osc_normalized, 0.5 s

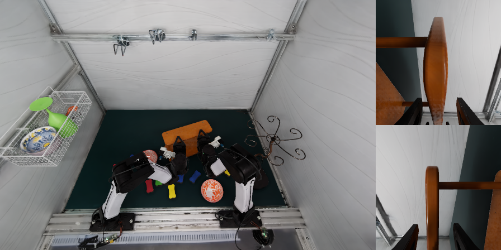R 422 -140 138, 99 10 -1, -1 -1 -100, 43. L 373 -8 142, 100 9 0, 0 1 100, 43. Camera -131 -45 879, 64 -2 -76, -2 -100 1

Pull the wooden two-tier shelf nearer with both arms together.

[0.004, -0.002, 0.007, 0.002, -0.003, 0.008, 0.15, 0.000, 0.001, 0.001, -0.001, 0.000, -0.001, 0.14]
